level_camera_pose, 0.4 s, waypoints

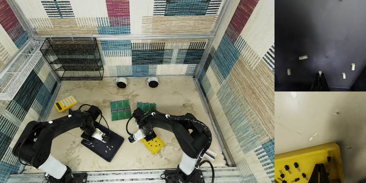R 55 868 349, 1 100 0, -43 0 90, 3. L -274 868 351, -1 100 -1, -39 -1 -92, 3. Camera 884, 0 77 63, 100 1 0
R514717337501600500457500590003 L432717338499600499461499408003

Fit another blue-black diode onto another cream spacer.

R514709336486599496460498592001 L432707338515599495464501407000
